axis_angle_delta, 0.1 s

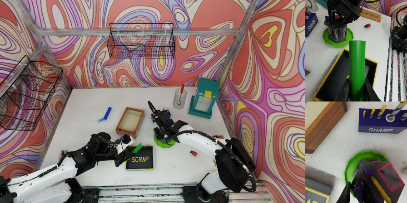R 295 -106 101, 47 18 -86, 33 -94 -1, 21. L 166 40 134, 23 -82 -52, -92 -36 15, 20. Camera -124 -49 874, 64 -2 -77, -3 -100 0

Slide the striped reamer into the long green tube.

right position: -0.2 -0.3 -0.3; rotation: -0.79 0.60 -0.14 0.8; gripper: 1.1
left position: 0.0 0.0 0.0; gripper: 0.0
